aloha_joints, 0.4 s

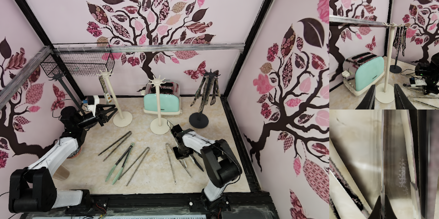R joints 24 96 53 -47 0 10, 242 -190 13, 0 0 -100, 26 -97 0, 4. L joints 0 80 51 33 60 -7, 373 159 317, 51 -86 2, -86 -50 7, 28. Camera -108 -95 883, 64 0 -77, -2 -100 -2
[0.007, 1.400, 0.882, 0.570, 1.049, -0.128, 0.31, 0.426, 1.684, 0.925, -0.822, -0.006, 0.173, 0.05]

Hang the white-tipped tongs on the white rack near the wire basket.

[-0.104, 1.291, 0.778, 0.609, 1.155, -0.220, 0.31, 0.433, 1.687, 0.923, -0.827, -0.004, 0.179, 0.00]
